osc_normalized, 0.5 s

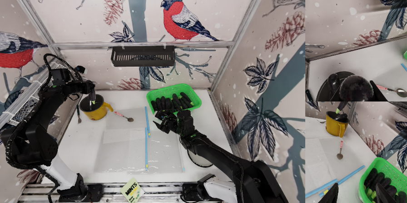R 327 -84 205, 64 70 -31, 76 -51 40, 55. L 520 325 275, 79 -26 -56, -29 -96 3, 37. Camera -52 -58 795, 64 0 -77, -1 -100 -1

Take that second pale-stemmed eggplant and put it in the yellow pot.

[-0.015, -0.017, -0.002, -0.115, -0.098, 0.016, -0.20, 0.011, 0.049, -0.012, 0.018, -0.018, 0.008, 0.27]
